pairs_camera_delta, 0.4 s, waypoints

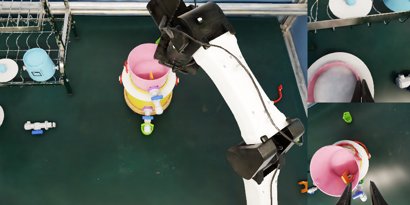R 52 -104 730, -6 7 100, 94 35 3, 30. L -472 46 851, 6 -31 95, 99 14 -2, 3. Camera 866, 5 -43 -90

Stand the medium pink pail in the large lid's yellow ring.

R: position x=-3 y=+5 z=+3 rotation rx=-0.9 ry=+0.6 rz=-0.9 grip=+1 | L: position x=+0 y=+0 z=+0 rotation rx=+0.1 ry=+0.0 rz=+0.0 grip=-3
